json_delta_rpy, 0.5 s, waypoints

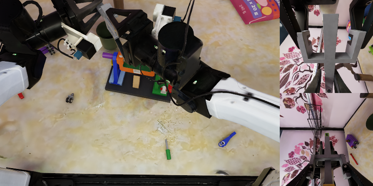R 349 73 299, 69 72 -6, -1 -7 -100, 72. L 406 120 300, 51 -86 6, 1 -6 -100, 25. Camera -2 12 712, 41 1 -91, 1 -100 -1

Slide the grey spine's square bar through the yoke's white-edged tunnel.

{"right": {"position": {"x": 0.7, "y": -1.5, "z": 0.7}, "rotation": {"roll": 0.0, "pitch": -0.1, "yaw": -0.5}, "grip": 0.34}, "left": {"position": {"x": -11.9, "y": 21.4, "z": -5.1}, "rotation": {"roll": -0.2, "pitch": 0.8, "yaw": 0.2}}}
